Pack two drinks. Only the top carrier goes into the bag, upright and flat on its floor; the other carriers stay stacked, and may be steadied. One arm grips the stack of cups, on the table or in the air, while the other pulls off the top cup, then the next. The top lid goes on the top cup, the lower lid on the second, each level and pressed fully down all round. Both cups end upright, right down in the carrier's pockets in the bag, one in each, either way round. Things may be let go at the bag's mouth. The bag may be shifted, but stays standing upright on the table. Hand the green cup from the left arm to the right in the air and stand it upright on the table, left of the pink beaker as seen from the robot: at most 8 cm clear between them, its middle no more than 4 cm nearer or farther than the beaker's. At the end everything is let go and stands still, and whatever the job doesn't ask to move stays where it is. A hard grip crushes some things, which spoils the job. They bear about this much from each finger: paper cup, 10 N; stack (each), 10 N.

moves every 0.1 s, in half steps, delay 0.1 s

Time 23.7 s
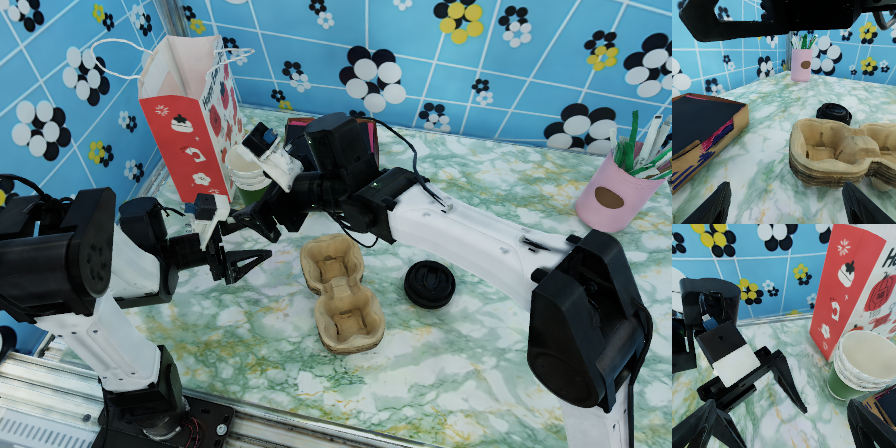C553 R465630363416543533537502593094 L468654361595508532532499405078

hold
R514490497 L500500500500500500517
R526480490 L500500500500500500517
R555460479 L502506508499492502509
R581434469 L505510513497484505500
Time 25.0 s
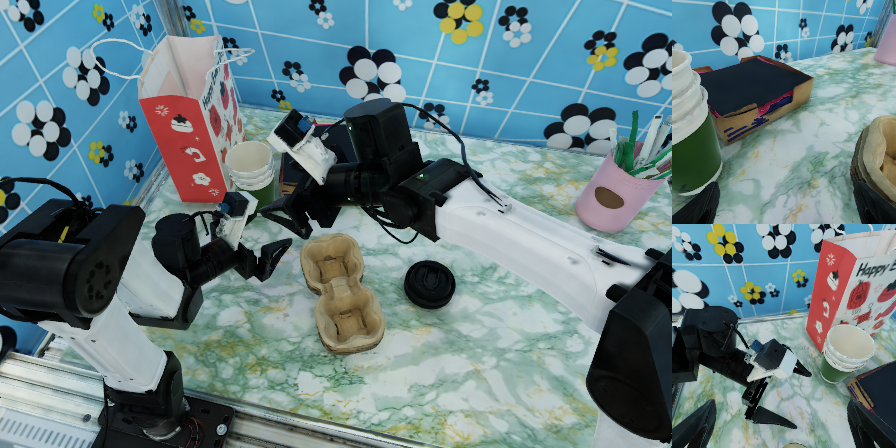C553 R477621359416544532537502593094 L469663374558526577580500440093

R513486493 L424494569510386498500
R509482494 L422478555517390494500
R505480497 L426466536522408491500
R504486499 L433462522522426491500
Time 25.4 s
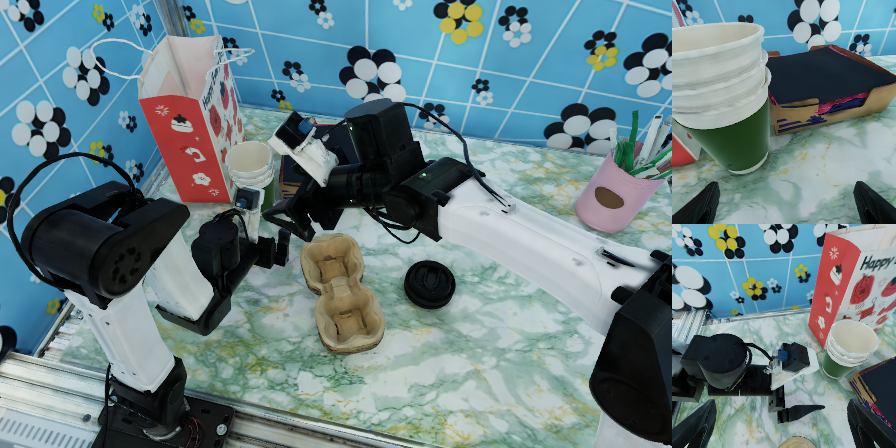C553 R478620357416544532537502593094 L464666382519527594598504479093

R502496501 L445464511518448490500
L460468505516466490500
L476472503512478491500
L486476501511486493500
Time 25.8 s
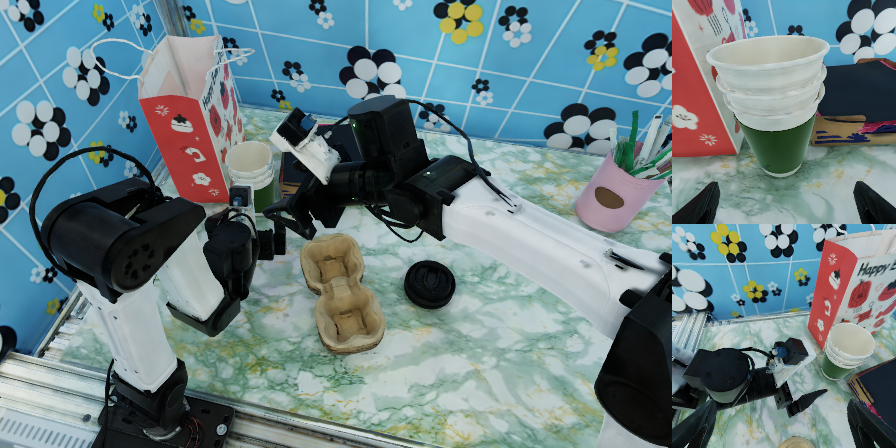C553 R479619357416544532537502593094 L459664383501523597600504498093

L492480500509490494500
L494480499509492494500
L496482501509494494500
L496488501507496494500
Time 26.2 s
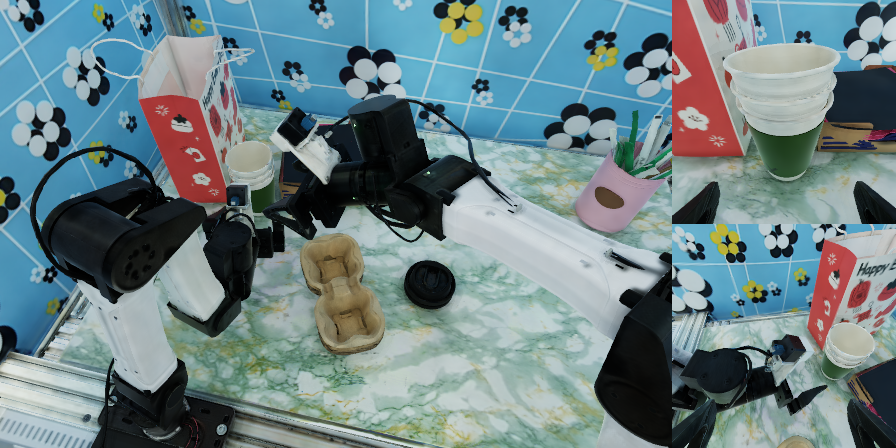C553 R479619357416544532537502593094 L458663383498520598600503501093

L498492500
hold
L500506498
L501508498
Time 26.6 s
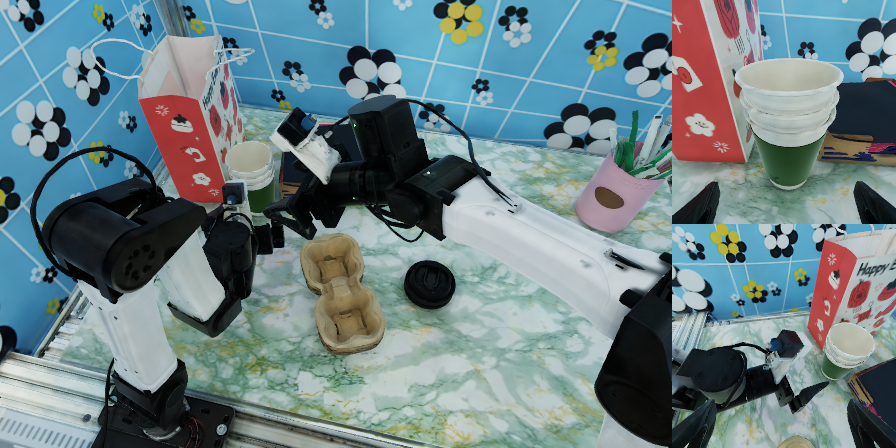C553 R479619357416544532537502593094 L457661383497517598600500503093

L501508498
L501506498
hold
hold
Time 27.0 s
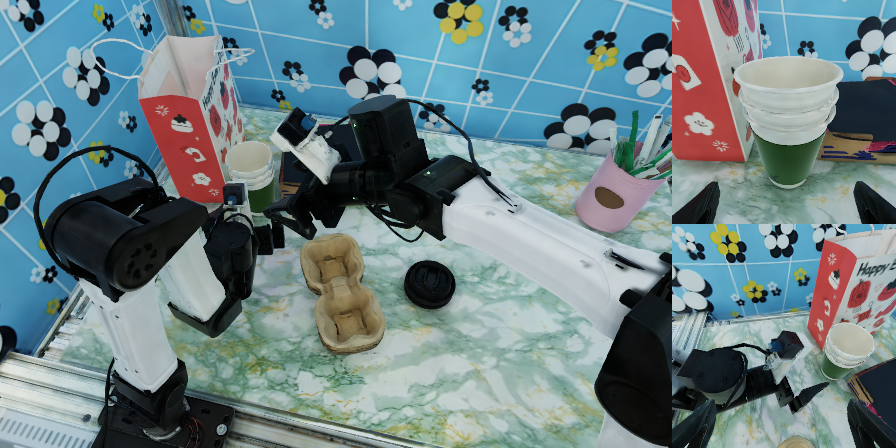C553 R479619357416544532537502593094 L458662383497518598600501502093

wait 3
L500504510
L501506522502500501500
L501506541504500501500
L504500554510500500500
L501486559514500499500
L501482557516502500500
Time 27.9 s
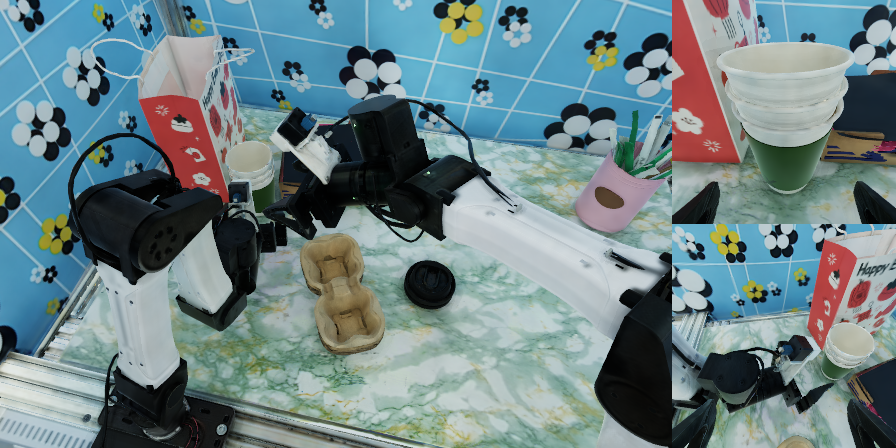C553 R479619357416544532537502593094 L458665389496518598600501504093

L502482551515502501500
L501484547513502501500
L502486543511502502500
L501488541511502502500
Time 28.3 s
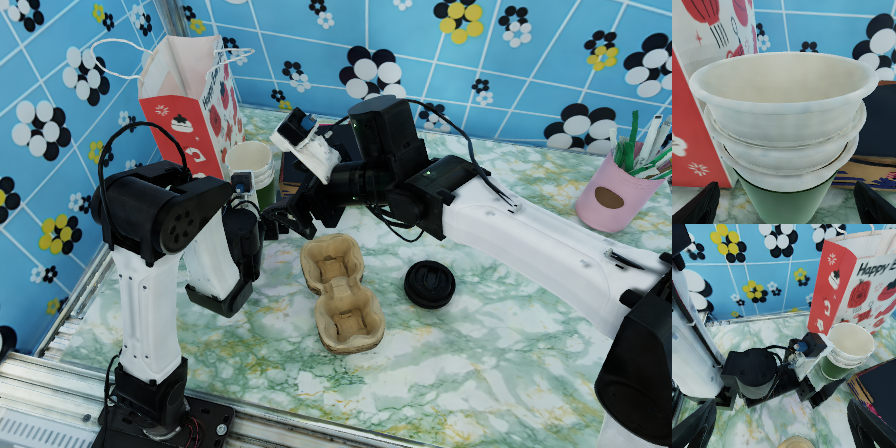C553 R479619357416544532537502593094 L458665396496514599600501504093

L498490537509502502500
L497492533508502500500
L497488523508502500500
L498488517506502501500
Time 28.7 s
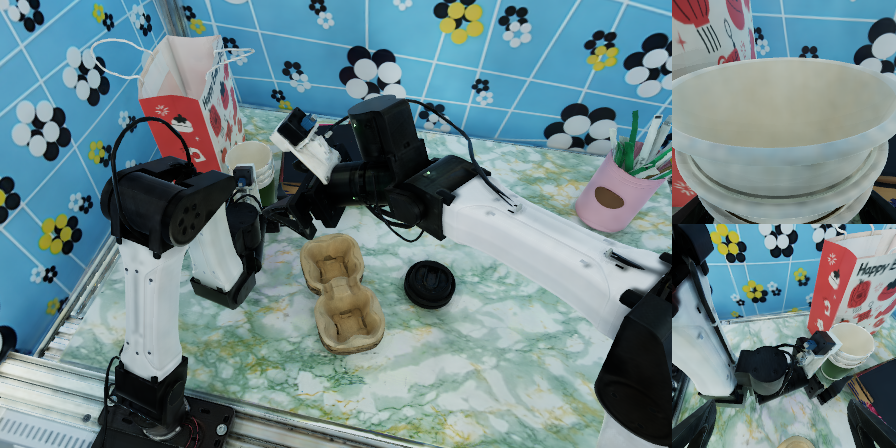C553 R479619357416544532537502593094 L458665400496512599600500504093

L498488511
L498488511
L498488511
L496488511
L498490509
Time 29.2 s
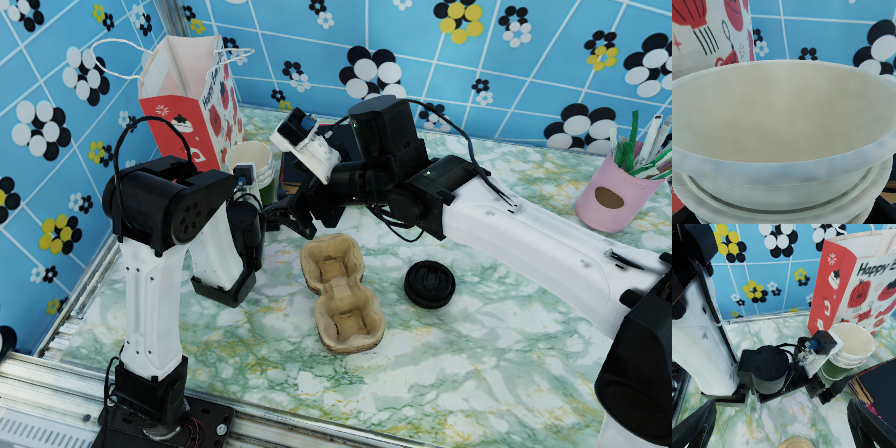C553 R479619357416544532537502593094 L458665401497511599600500503093

L499494504
hold
hold
hold
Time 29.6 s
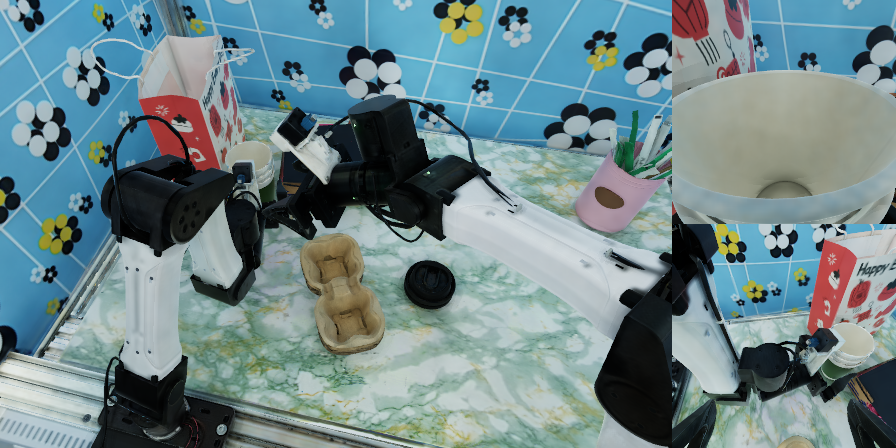C553 R479619357416544532537502593094 L458664401497509600600501503093

hold
L500502500500500500495
L500502500500500500495
L500502500500500500495
L500498500500500500495
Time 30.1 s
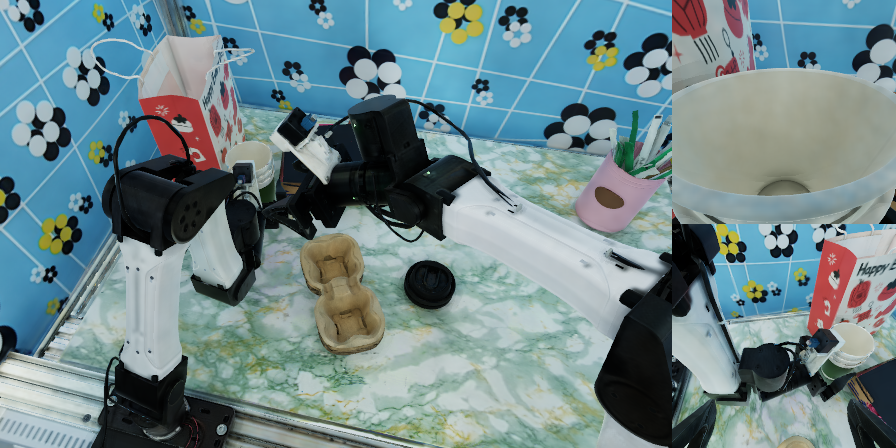C553 R479619357416544532537502593094 L458664401497510599600501503088

L500498500500500500495
L500498500500500500495
L500498500500500500495
L500498500500500500495
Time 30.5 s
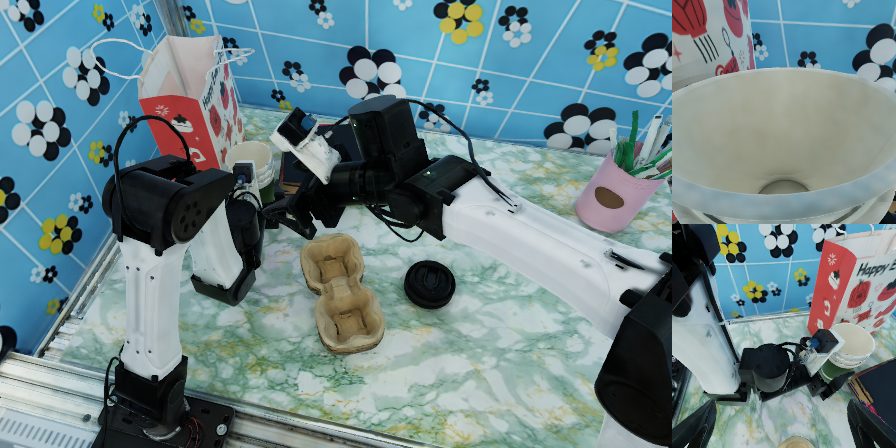C553 R479619357416544532537502593094 L458664401497510599600501503081

L500498500500500500495
L500498500500500500495
L500498500500500500495
L500498500500500500495
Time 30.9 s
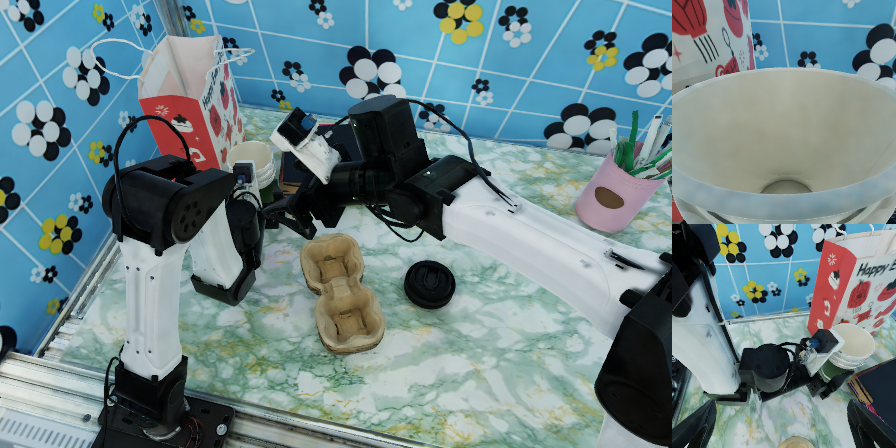C553 R479619357416544532537502593094 L458664401497510599600501503078

L500498500500500500509
hold
hold
hold
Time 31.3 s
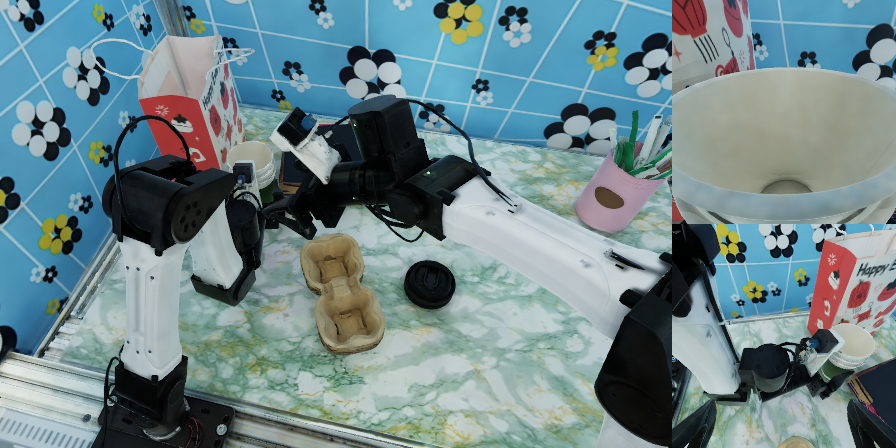C553 R479619357416544532537502593094 L458664401497510599600501503078

hold
L500486500
L500474500
L504458499500506500500
L507448496502512500500
L516464482500530500500
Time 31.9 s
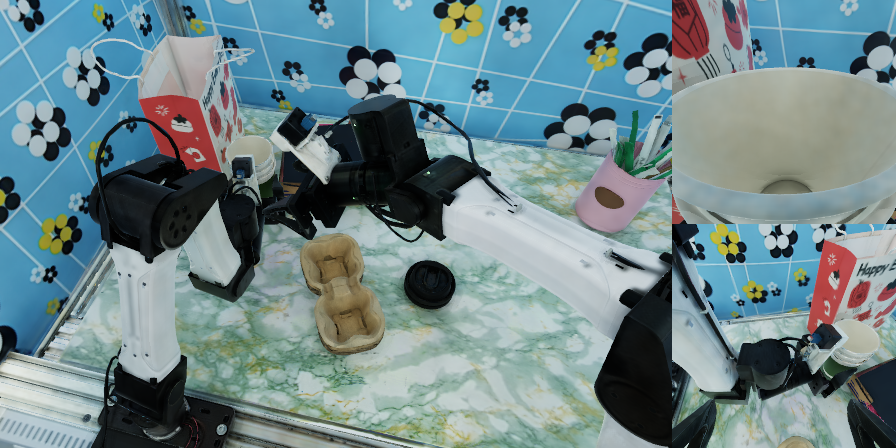C553 R479619357416544532537502593094 L459658402499508600600500501078

L527486467496546501500
L539506454493560504500
L552504449495568503500
L559498443499574502500
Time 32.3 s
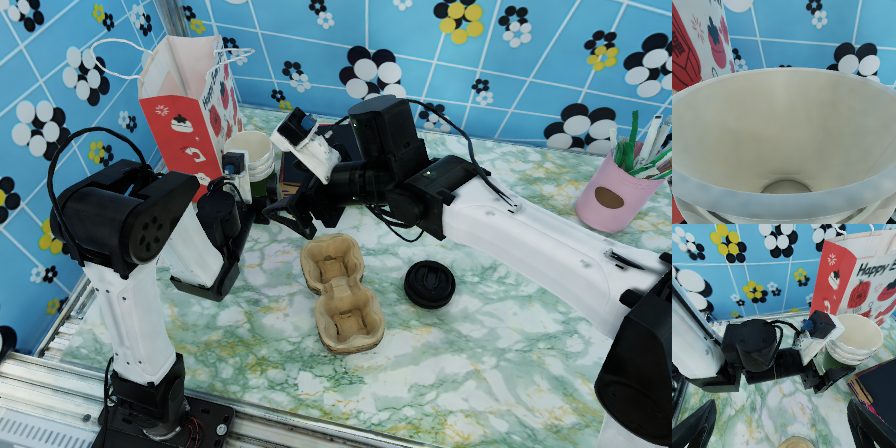C553 R479619357416544532537502593094 L460656397521510597598500479078

L560494441500576500500
L557496434500576500500
L553498426500578500500
L549500417500578500500
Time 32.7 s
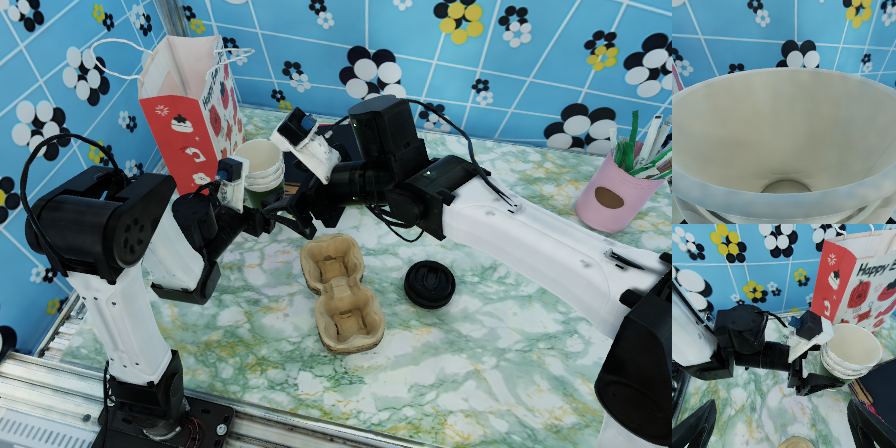C553 R479619357416544532537502593094 L465655390551510585586499448078

L543502410500578502500
R490504509 L539504401499578502500
R477510518500502500500 L533506396499576502500
R460518532 L526504389498574500500
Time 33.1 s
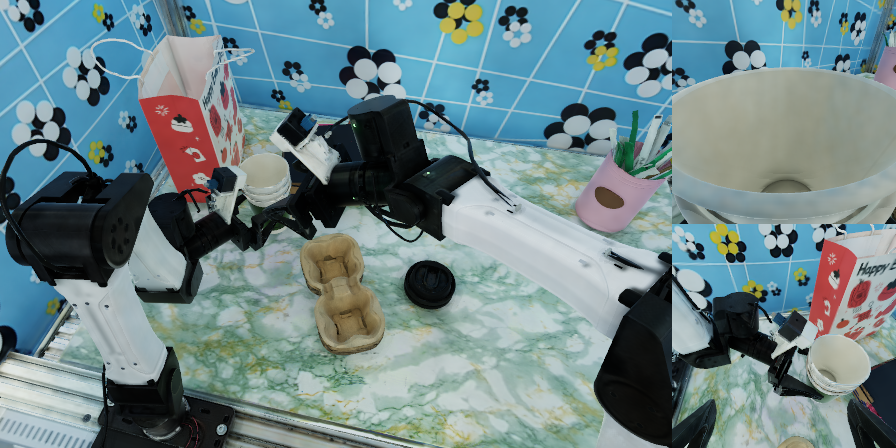C553 R478621358416545532537502593094 L468655380576510564564500423078

R446518541502504501500 L521506384498572499500
R449518536503506503500 L515502396497562495500
R452520521503506503500 L512500409496552493500
R460516505 L511504434494536493500
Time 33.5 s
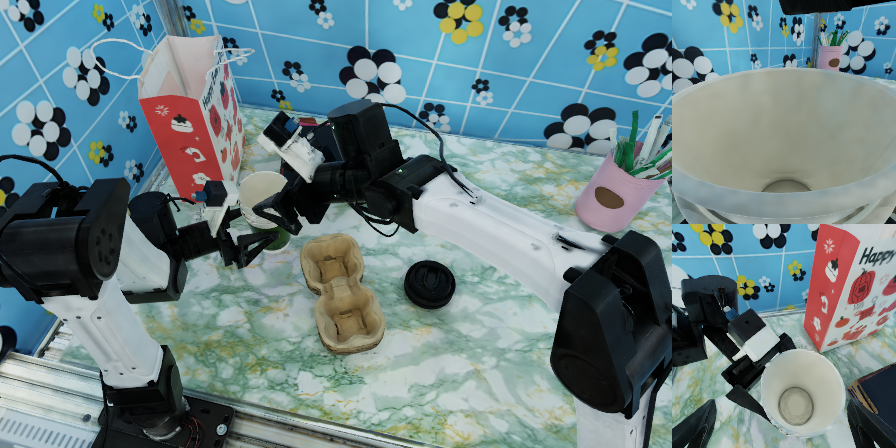C553 R472629364418546533538503592094 L469653368591508540540502408078

R466508502505502505500 L510504455493524496500
R476494501505502505500 L507506470493514497500
R484490504505502505500 L505506478493508497500
R490492500 L505506485495506497500
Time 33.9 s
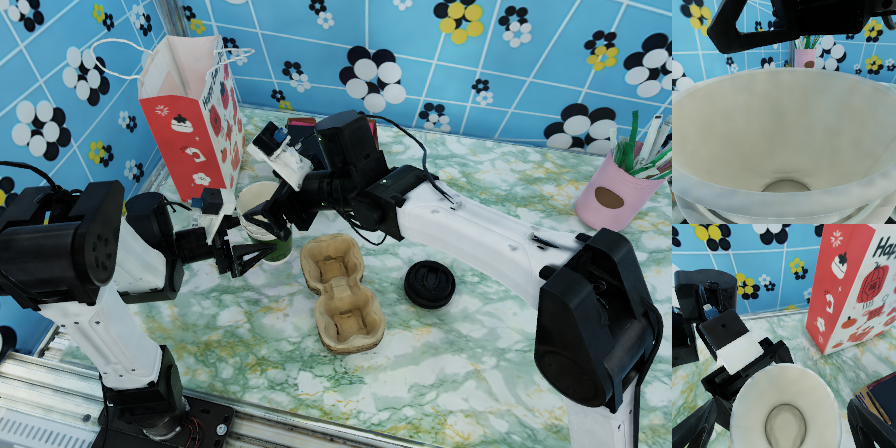C553 R469630365417545533538501592094 L470653364594508532532501405078

R489496498 L503506487493504497500
R491498498 L502506489496504499500
R491500498 L501504494
R493502497 L501504496
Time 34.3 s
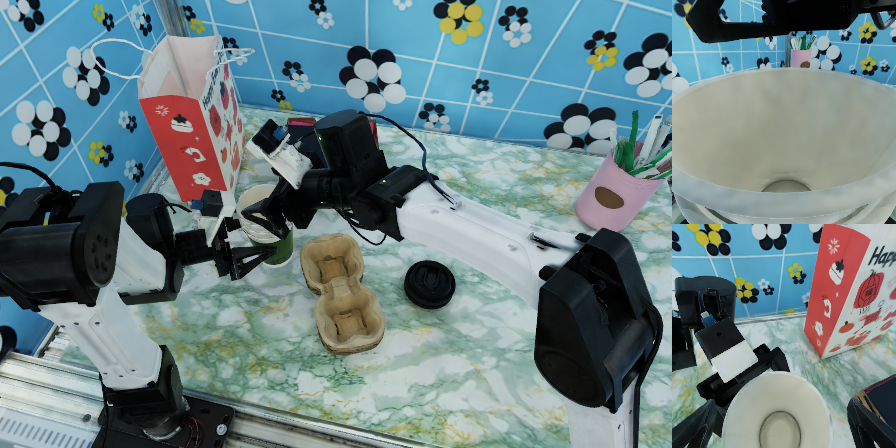C553 R468629365417543534538501592094 L470654362595507530530499405078

R495500497
hold
hold
hold
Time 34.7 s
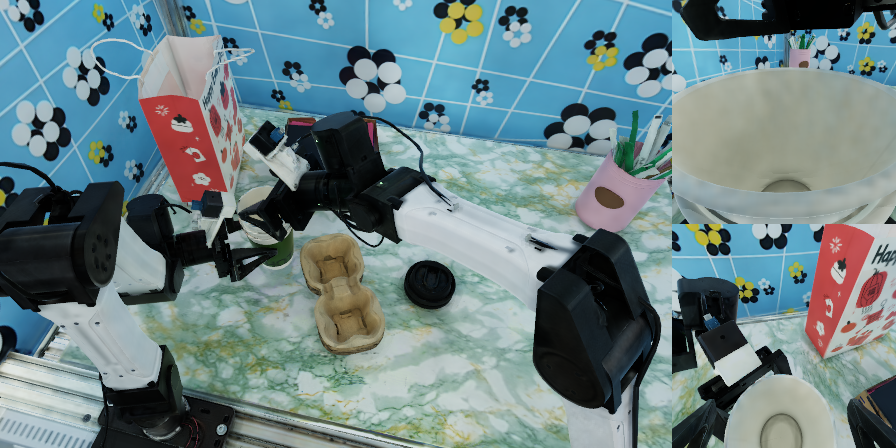C553 R468630365417544534539501592094 L470654362595507530530498405078

hold
R500504500
R500508500
R500516498
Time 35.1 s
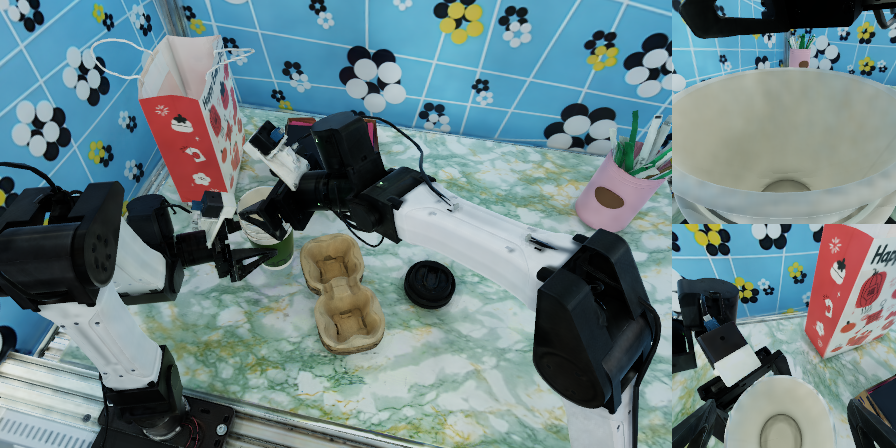C553 R468629365417543535539501592094 L470654362595508530530498405078

R501524498
R501532496
R501532496
R501532498
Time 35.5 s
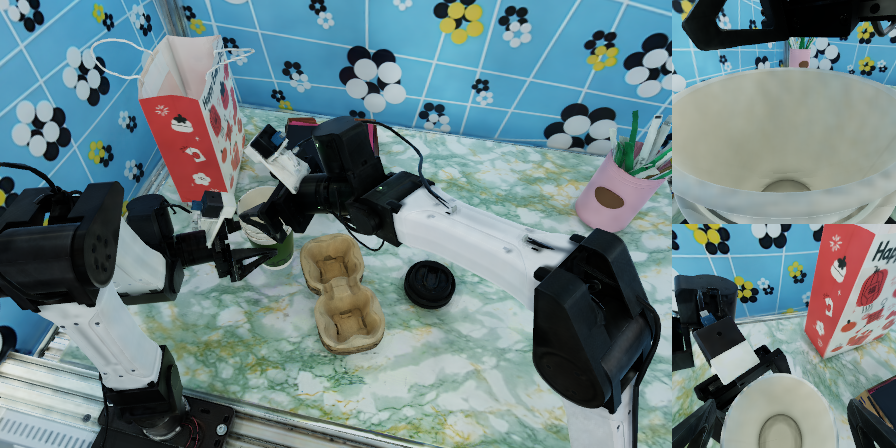C553 R468632365417543535539501592094 L470654362595508530530498405078

R501532498
R501530498
R501528498
R501522498
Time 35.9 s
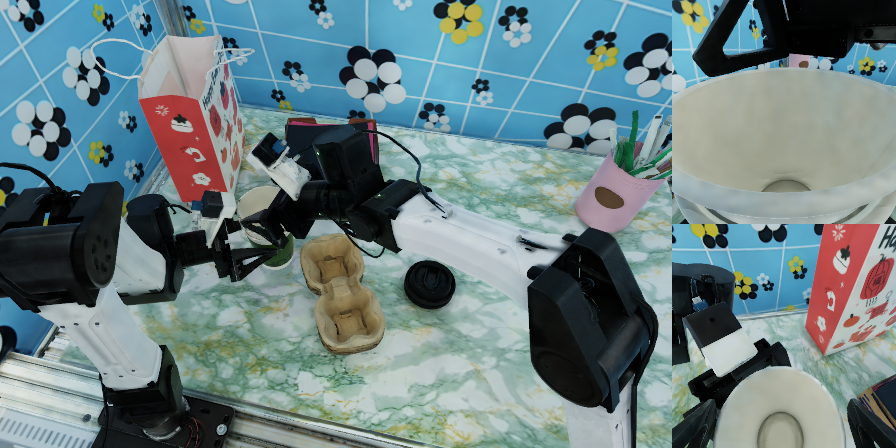C553 R468635365417543535539501592094 L470654362595508530530498405078

R501516498
R501512498
R501512498
R501512498
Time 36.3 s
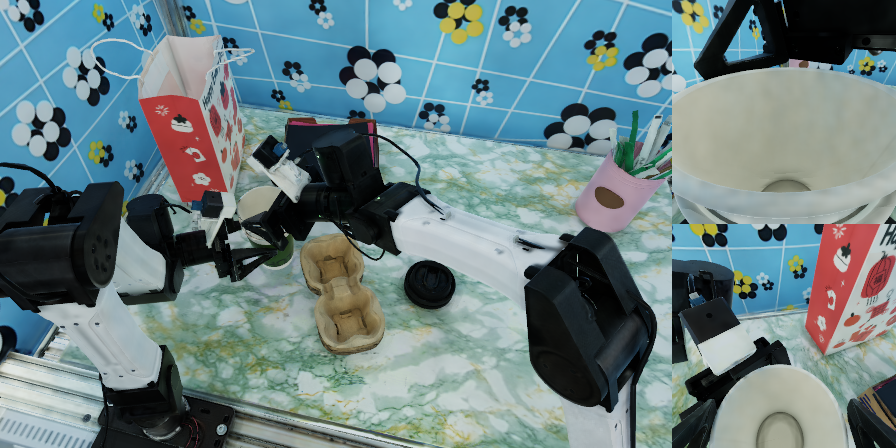C553 R468636365417542535539501592094 L470654362595508530530498405078

R501512498
R501508498
R501506498
hold
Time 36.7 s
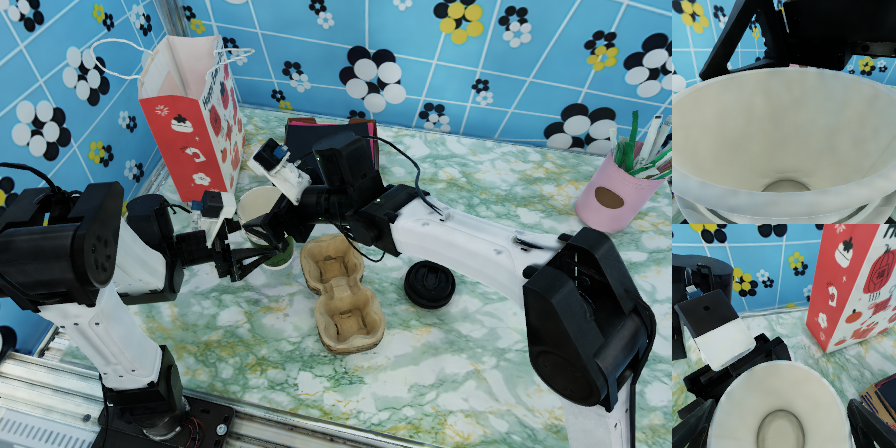C553 R468637364417543535539501592094 L470654362595508530530498405078

hold
hold
hold
R500498500500500500495
R500498500500500500495
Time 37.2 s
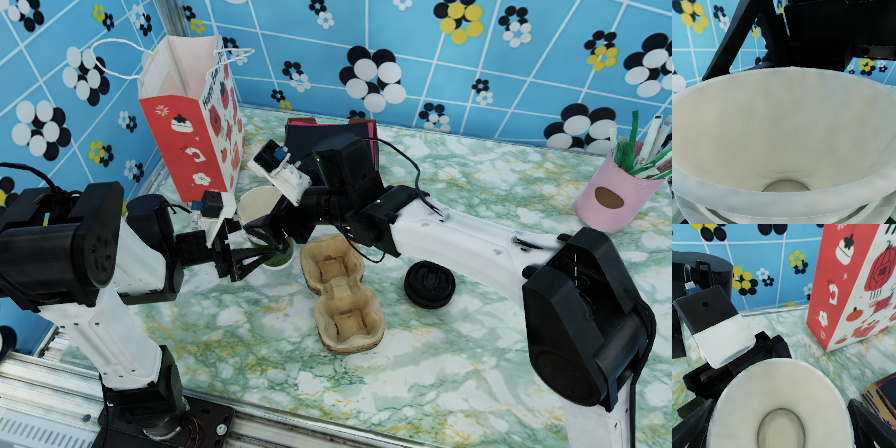C553 R468638364417544535539501592093 L470654362595508530530498405078

R500498500500500500495
R500498500500500500495
R500498500500500500495
hold
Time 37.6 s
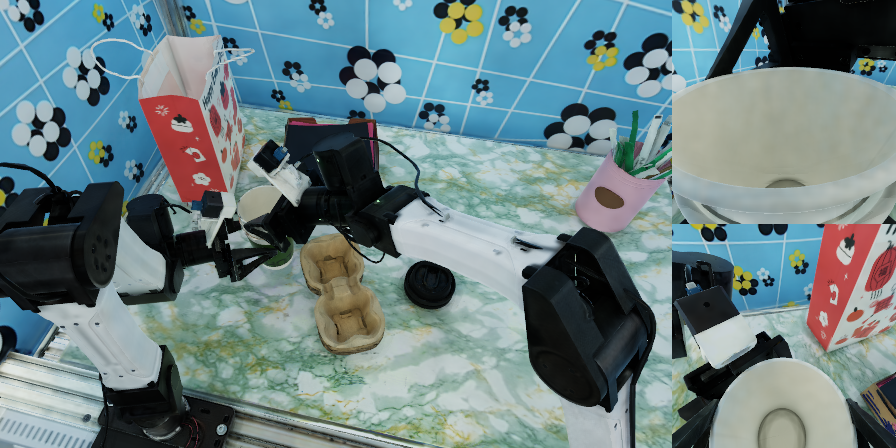C553 R468638364417544534539501592088 L470654362595508530530498405078

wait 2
R502484501500500500509
R505472503
R507452503
R507432504
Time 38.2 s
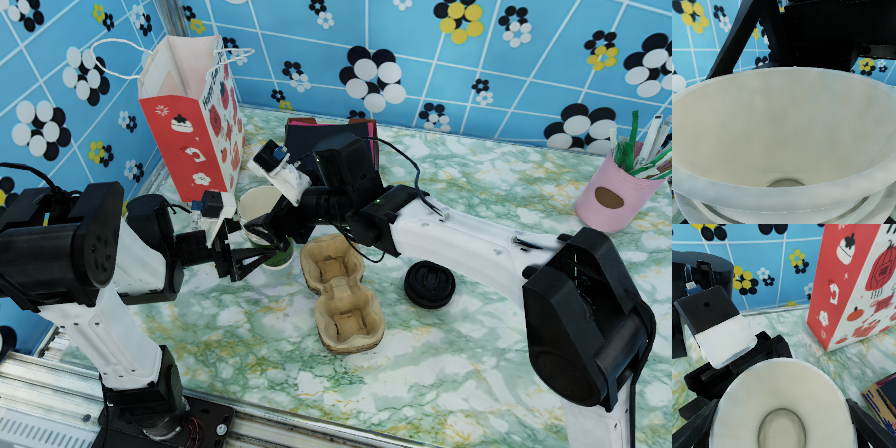C553 R468637364417544534539502592088 L470654362595508530530498405078

R512406506
R515390505
R518374500
R518356498
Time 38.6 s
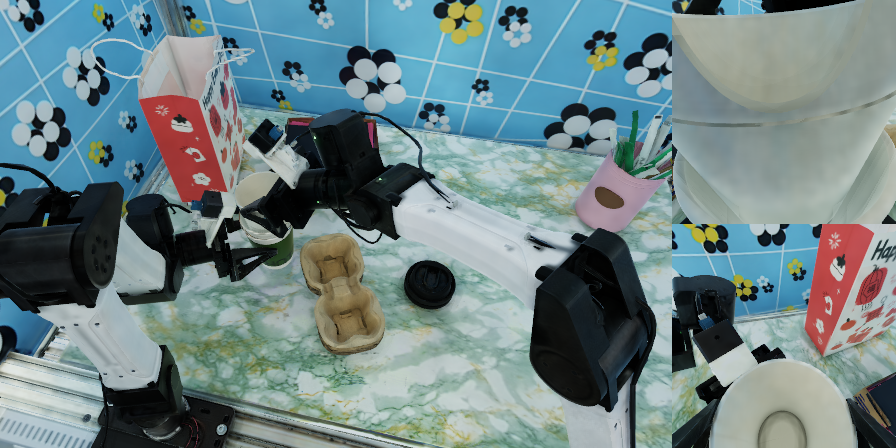C553 R468627365418547534540503592088 L470653362595507530530500405078

R529348512505502505500 L500504500
R548376520500506500500
R587454558493516496500 L500504500
R613520591488526491500
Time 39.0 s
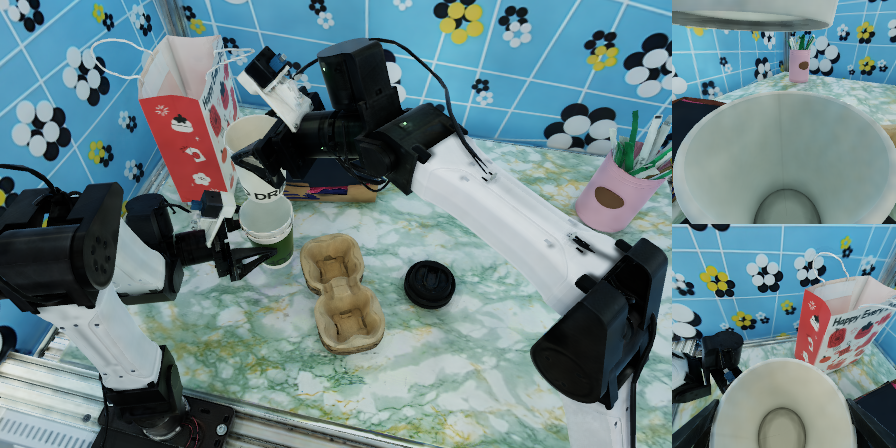C553 R472599369416537540543498590088 L470653362595507530530500405078

R612600593485526489500
R592638579488522491500
R562660554493516496500
R542628540507512503500
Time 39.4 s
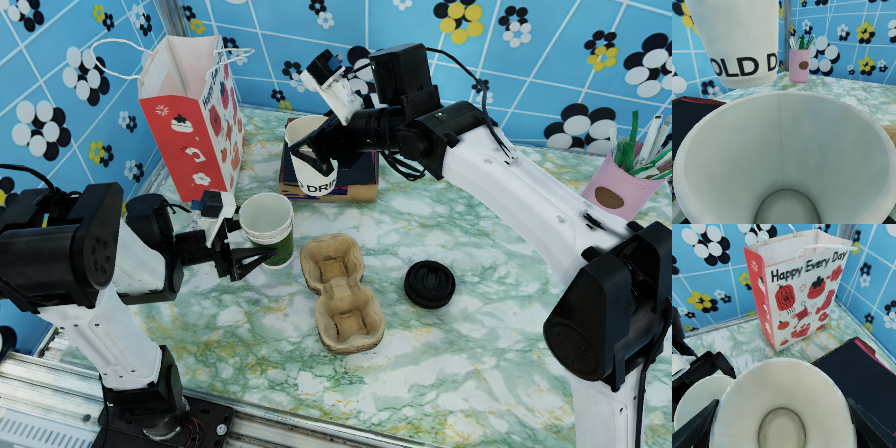C553 R491626383427551546556506583088 L470654362595507530530499405078

R523588536519508510500
R517566537524506513500
R508552535524504513500
R507560531519504510500
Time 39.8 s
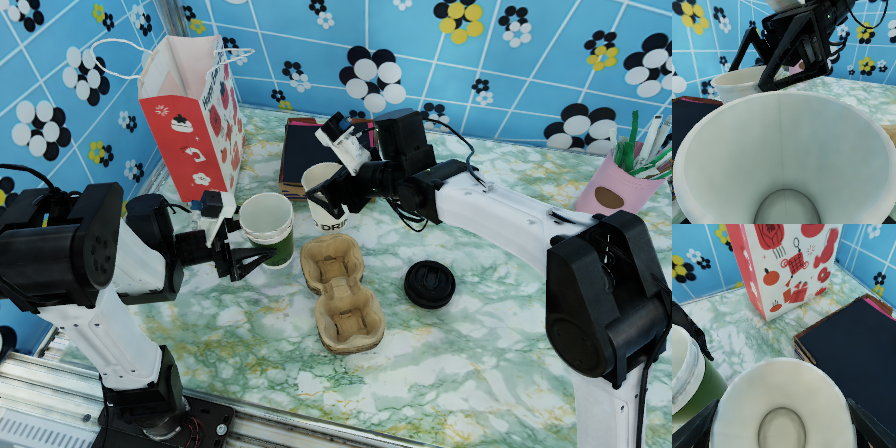C553 R493645385428549549558504582088 L470654362595507530530499405078

R503550522514502507500
R502536518512502506500
R502514516510502506500
R504506516510502506500
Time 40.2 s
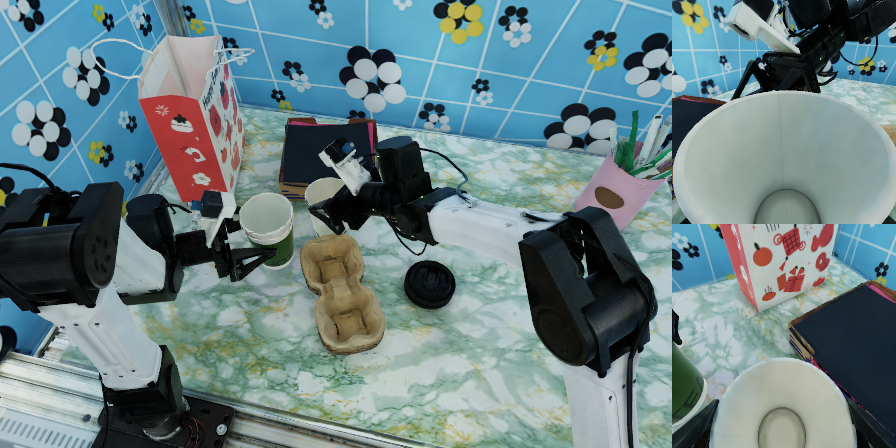C553 R493655386427547550558503581088 L470654362595507530530499405078

R505502511507502504500
R506504509
R508504508
R508502506
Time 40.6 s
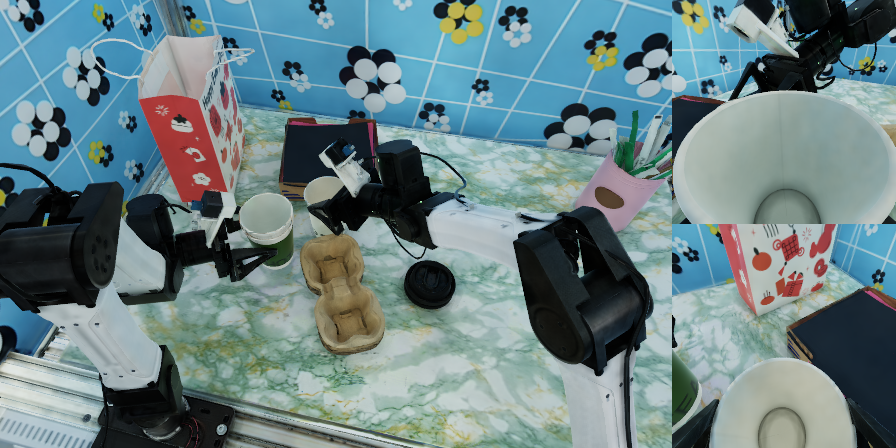C553 R493655386427544551558502582088 L470654362595507530530499405078

R508504506
R507504504
R505504505
R502502501
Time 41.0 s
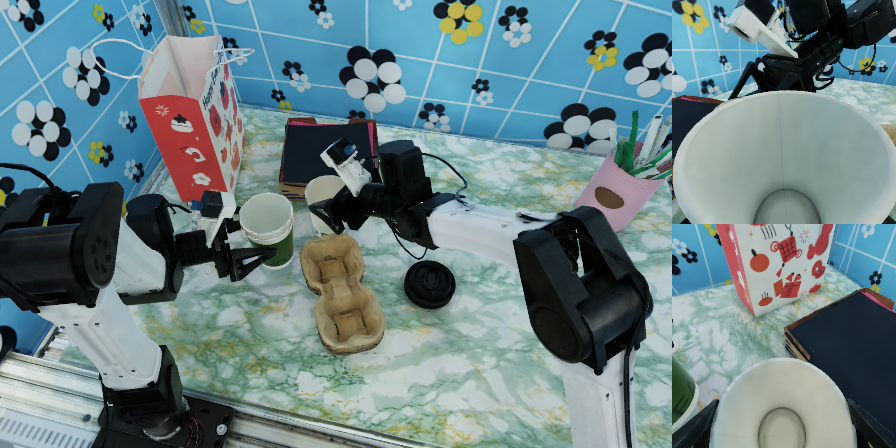C553 R494655387427544552559501581088 L470654362595507530530499405078

hold
hold
hold
R500500500500500500514
R500500500500500500507
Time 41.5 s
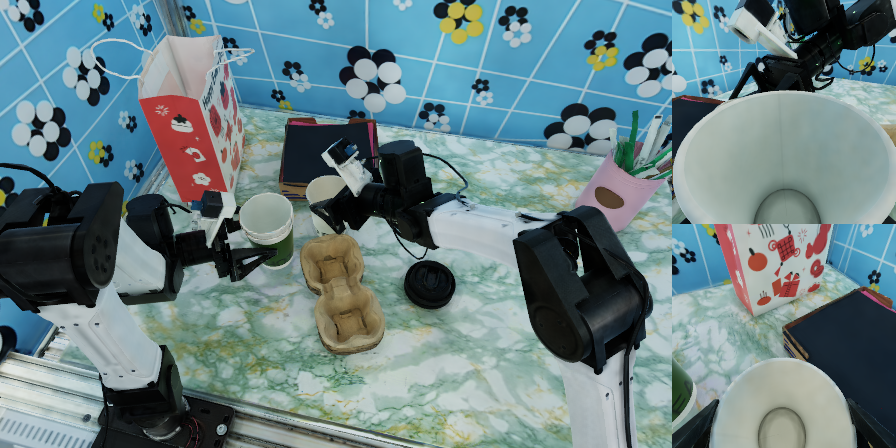C553 R494655387427544552559501581090 L470654362595507530530499405078

R500500500500500500504
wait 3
R507488494
R512476491
R523450482
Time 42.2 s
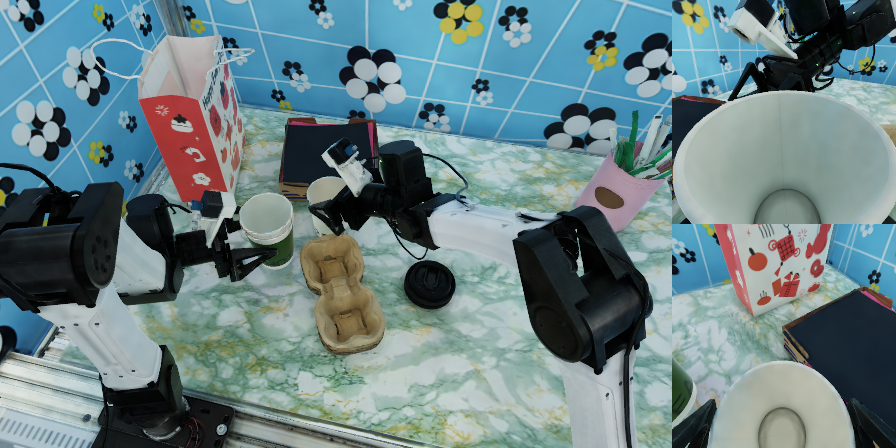C553 R494656387427544552559502581094 L470654362595507530530499405078

R531418476
R520392434504492501500
R503374397507484503500
R457380375507474503500
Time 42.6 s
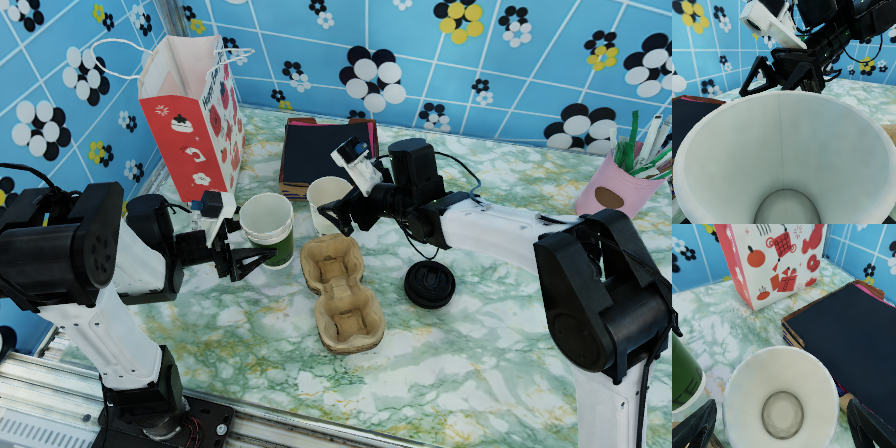C553 R499651383428546552560503580094 L470654362595507530530499405078

R412392368505466503500
R368414399502464501500
R355432433498466499500
R375454475500476500500
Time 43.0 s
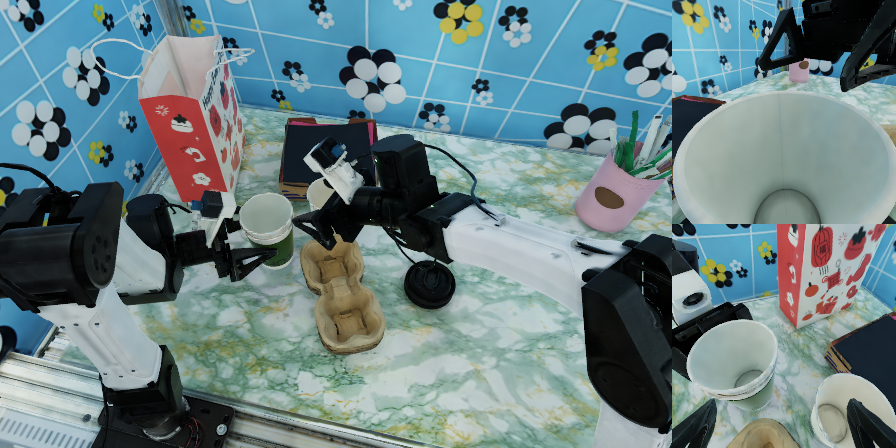C553 R481634365419543541546501589094 L470654362595507530530499405078

R404496491498484499500
R446542490492492494500
R469552489492496492500
R484522491497498495500
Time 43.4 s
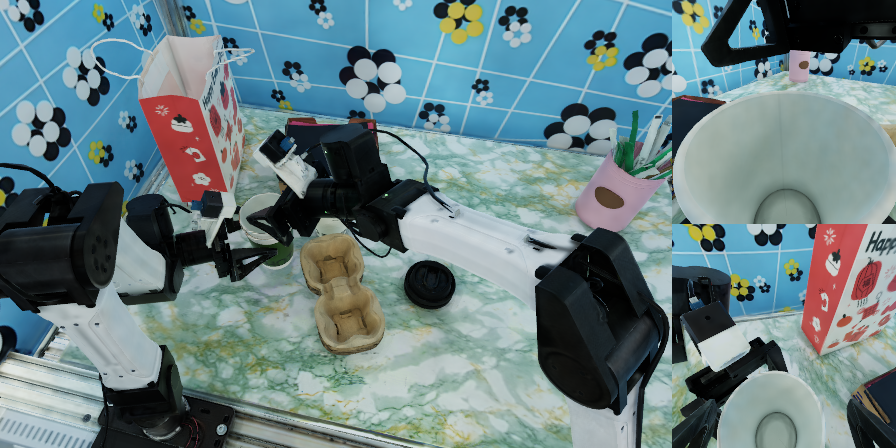C553 R469637365417544535540502592094 L470654362595507530530499405078

R488494494
R492484494
R492484494
R492484494
R492484494
R492486494
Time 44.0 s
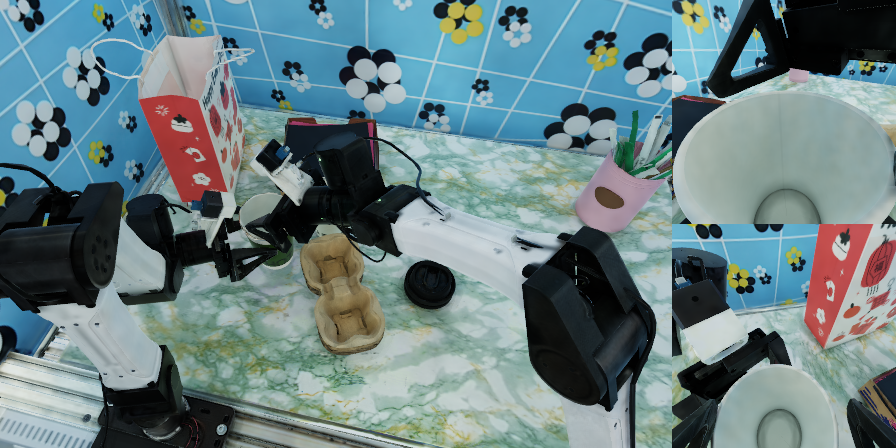C553 R469638365418545535540502592094 L470654362595507530530499405078

R495486495
R498488499
R500492500
R500494502
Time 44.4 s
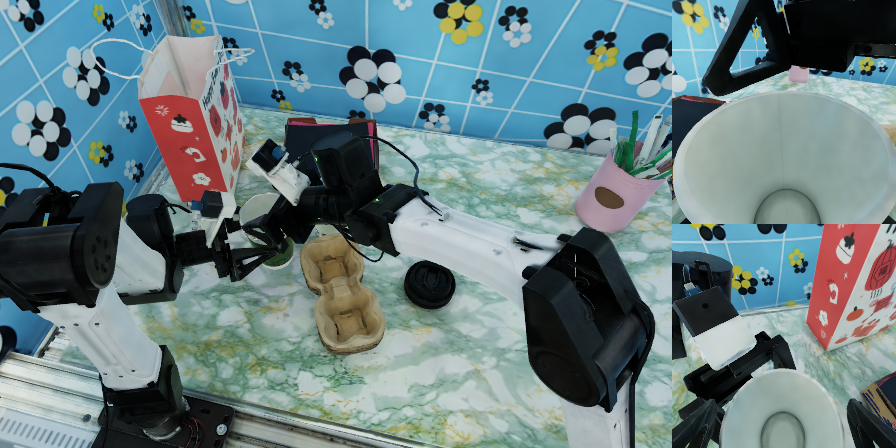C553 R468637364417545535539501592094 L470654362595507530530499405078

R500494502
R500494500
R502496500
hold
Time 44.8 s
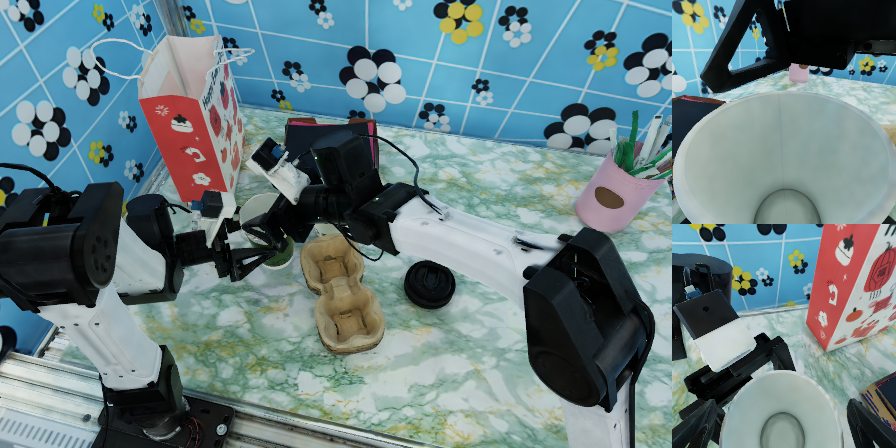C553 R468637364417544535539501592094 L470654362595507530530499405078

hold
R500504500
R500512498
R500520498
R500528500
R500534498
R500536498
R500532500
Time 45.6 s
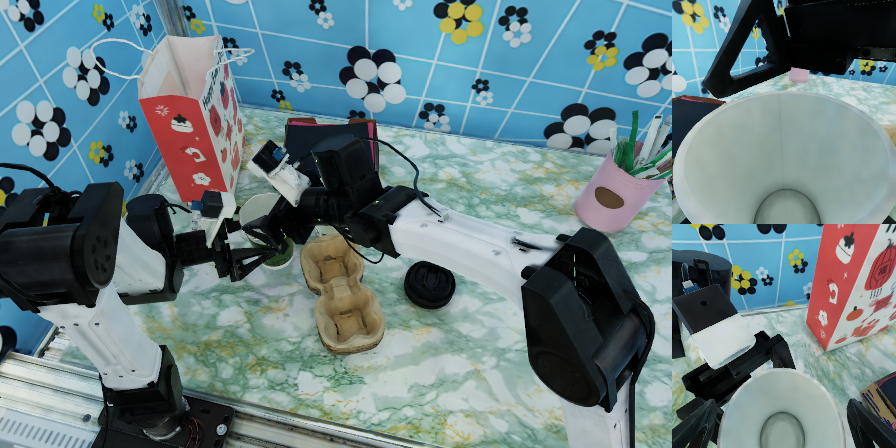C553 R468638364417544535540501592094 L470654362595507530530499405078

R500526500
R498524500
R500526500
R500526500
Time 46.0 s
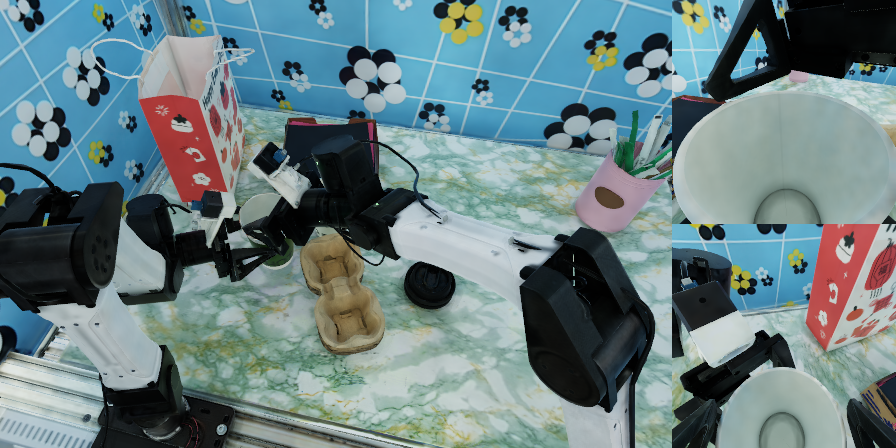C553 R468638364417543535540501592094 L470654362595507530530499405078

R500528498
R500526500
R500520500
R498514500
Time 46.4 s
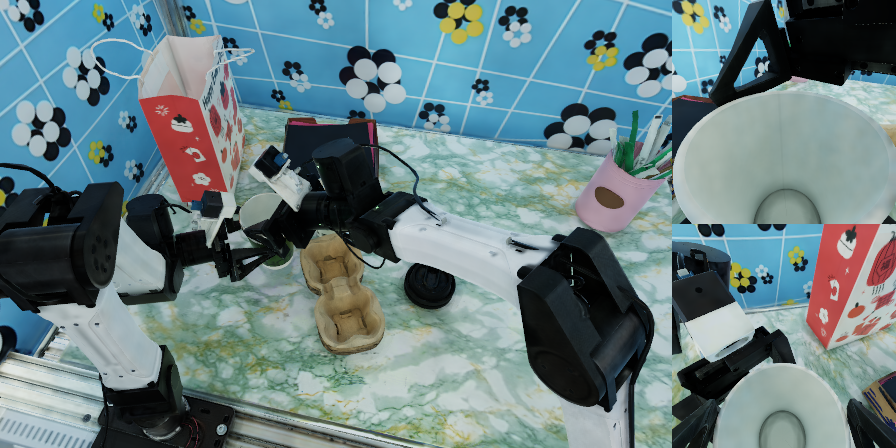C553 R468641364417544535540501592094 L470654362595507530530499405078

R500508500
hold
hold
hold
